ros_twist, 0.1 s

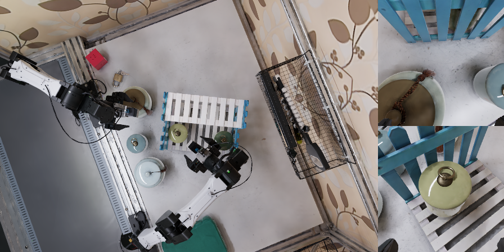R 340 -31 151, -35 68 -64, 89 46 0, 90. L 147 187 180, 49 -29 -82, -51 -86 0, 90. Camera 326 3 1296, 2 5 -100, 93 -36 0

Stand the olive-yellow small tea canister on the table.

right_twist: {linear: {x: 0.000, y: 0.035, z: -0.025}, angular: {x: -0.02, y: 0.00, z: 0.08}}
right_gripper: {position: 0.090}
left_twist: {linear: {x: 0.017, y: 0.069, z: 0.044}, angular: {x: -0.11, y: -0.14, z: 0.17}}
left_gripper: {position: 0.090}
